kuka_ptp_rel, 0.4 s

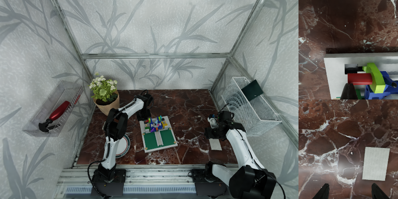R joints -13 63 48 -59 -4 -13, 218 -344 127, 28 0 -96, 1 -100 0, 60. L joints -29 125 101 -64 1 -41, 369 96 62, 1 -5 -100, 21 -98 5, 0. Camera -125 54 902, 64 0 -77, 0 -100 -1

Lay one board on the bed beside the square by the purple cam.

R: PTP_REL {A1 -33.51, A2 -5.76, A3 -19.12, A4 17.84, A5 -17.87, A6 -21.92}
R: GRIP(91.6)
L: PTP_REL {A1 1.11, A2 -8.30, A3 -2.32, A4 -2.02, A5 -8.37, A6 -16.18}
